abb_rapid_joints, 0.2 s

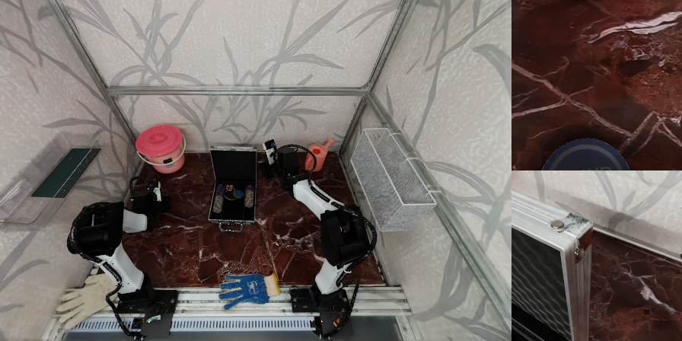R joints 18 99 71 1 -10 -5, 485 -121 212, 78 43 -45, 48 -88 -1, 57. L joints 10 105 34 37 3 2, 418 361 27, 82 8 -56, 10 -100 0, 46. Camera -123 -73 886, 64 -1 -77, -1 -100 0
T_ROB_R: MoveAbsJ [18.4,98.7,70.8,0.7,-9.8,-5.1], vmax, fine, tool0;
T_ROB_R: g_MoveTo 56.6;
T_ROB_L: MoveAbsJ [9.6,105.1,34.0,37.0,2.7,1.7], vmax, fine, tool0;
T_ROB_L: g_MoveTo 45.6;

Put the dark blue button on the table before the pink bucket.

T_ROB_R: g_MoveTo 56.3;
T_ROB_L: MoveAbsJ [10.6,107.6,33.7,40.6,4.1,2.4], vmax, fine, tool0;
T_ROB_L: g_MoveTo 41.3;
